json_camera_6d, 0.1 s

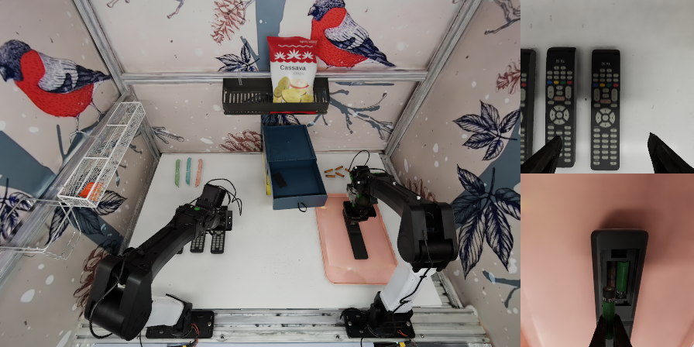R 356 180 918, 4 64 77, 100 -3 -3, 9. L -160 171 867, 0 22 98, 100 0 0, 80. Camera 880, -1 -64 -77
{"right": {"position": [0.356, 0.180, 0.918], "rotation": [-0.005, -0.769, 0.640, 0.999, -0.028, -0.026], "gripper": 0.009}, "left": {"position": [-0.160, 0.171, 0.867], "rotation": [-0.003, -0.975, 0.221, 1.000, -0.003, 0.000], "gripper": 0.080}}

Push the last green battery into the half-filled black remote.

{"right": {"position": [0.356, 0.173, 0.919], "rotation": [-0.012, -0.779, 0.627, 1.000, -0.023, -0.010], "gripper": 0.000}, "left": {"position": [-0.160, 0.171, 0.867], "rotation": [-0.003, -0.976, 0.220, 1.000, -0.003, 0.000], "gripper": 0.080}}
